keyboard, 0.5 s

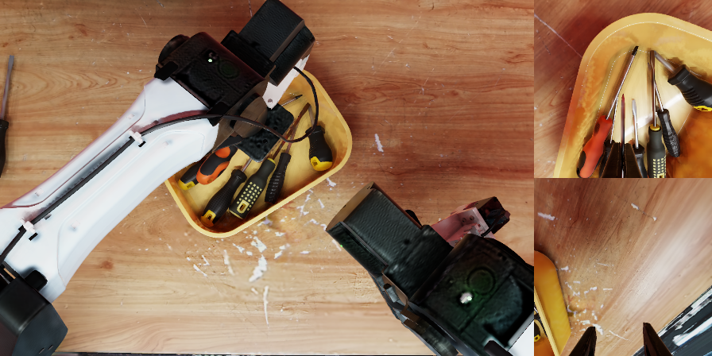R 142 637 16, 0 99 17, 51 14 -85, 40. L -20 678 188, 10 99 13, 77 1 -63, 2. Camera 757, 0 99 17, 100 0 0

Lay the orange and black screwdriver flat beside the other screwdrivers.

L> a1 x2
